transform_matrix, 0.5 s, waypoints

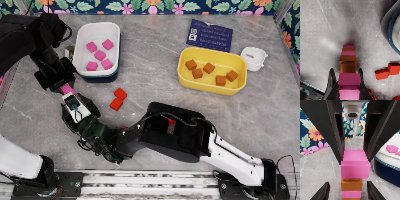R 247 261 72, 78 62 -4, 63 -78 0, 58. L 270 269 120, -1 -1 -100, 63 -78 0, 31. Camera -90 -6 701, 48 1 -88, 1 -100 -1
right matrix: 0.027 0.625 0.780 0.247 0.026 -0.781 0.625 0.261 0.999 0.004 -0.038 0.072; gripper: 0.058
left matrix: 0.778 0.628 -0.010 0.270 0.628 -0.778 -0.009 0.269 -0.014 0.001 -1.000 0.120; gripper: 0.031

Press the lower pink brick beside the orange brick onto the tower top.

right matrix: 0.036 0.631 0.775 0.257 0.047 -0.775 0.630 0.262 0.998 0.014 -0.058 0.066; gripper: 0.042
left gripper: 0.000
